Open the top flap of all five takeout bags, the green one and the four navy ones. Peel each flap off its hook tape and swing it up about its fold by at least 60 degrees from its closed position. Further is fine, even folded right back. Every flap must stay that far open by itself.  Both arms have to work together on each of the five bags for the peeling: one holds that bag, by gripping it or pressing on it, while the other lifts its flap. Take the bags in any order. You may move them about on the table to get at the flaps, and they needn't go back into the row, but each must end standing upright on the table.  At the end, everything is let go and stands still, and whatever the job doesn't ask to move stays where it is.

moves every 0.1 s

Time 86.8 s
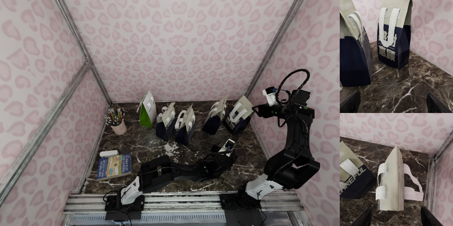C550 R623653384478561576596500528059 L577682341557519580581502442081

R493530528499502500500 L501503500
R496525522499503500500
R499517516500504499500
R501511513500504499500
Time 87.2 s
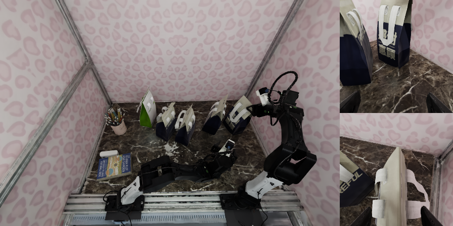C550 R620659390477562575596501529059 L577683341557520580581502442081

R501510509500503499500
R500510507
R500509504
R500509502498502499500
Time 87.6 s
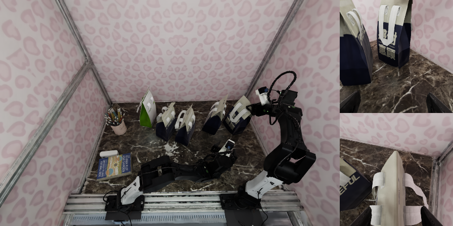C550 R621659392478561576596500528059 L577683341557520580581502442081

R500509502498502500490
R500509501498502500490
R499508501498502500481
R500506500498501500481
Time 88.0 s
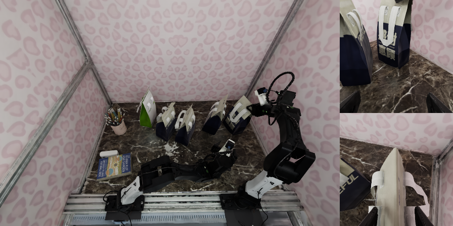C550 R620661392479562576596501527039 L577683341557520580581502442081

R500502501499501500481
R501500500500501500481
R501499500500500500481
R501500500500500499481
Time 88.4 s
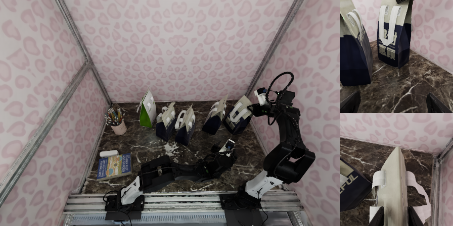C550 R620662392479562575597501526028 L577683341557520580581502442081

R501499500500500499490
R501499500500500499490
R501486500500500499490
R501472500
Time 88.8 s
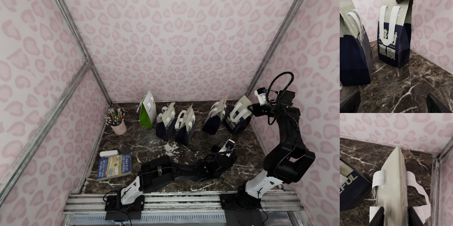C550 R621661393480563575597501526028 L577683341557520580581502442081

R500473500
R498480498
R496493495
R495497495
